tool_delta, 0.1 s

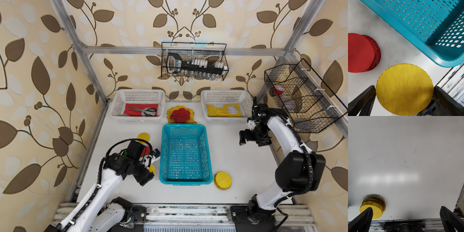R 403 749 403, 0 100 -1, 100 0 -6, 93. L -131 762 266, 26 94 21, 61 1 -79, 81. Camera 900, 0 79 62, 100 0 0

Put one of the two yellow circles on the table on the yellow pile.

R500500500500500500501 L534529480498498502497
